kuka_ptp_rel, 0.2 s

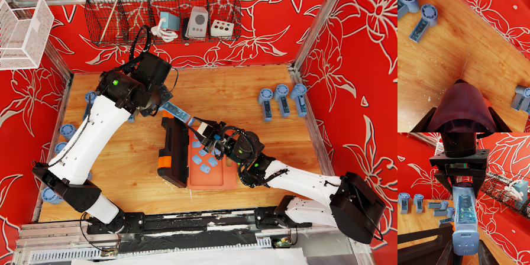R joints 49 71 31 44 -5 -22, 252 9 273, 59 80 7, 73 -57 39, 28. L joints -35 94 110 -76 -18 -66, 335 128 297, 56 -2 -83, 49 -80 35, 58. Camera -103 5 888, 47 -1 -88, -3 -100 0

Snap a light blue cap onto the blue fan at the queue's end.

R: PTP_REL {A1 -0.22, A2 0.37, A3 0.40, A4 -0.68, A5 -0.22, A6 -0.05}
R: GRIP(20.3)
L: GRIP(17.7)
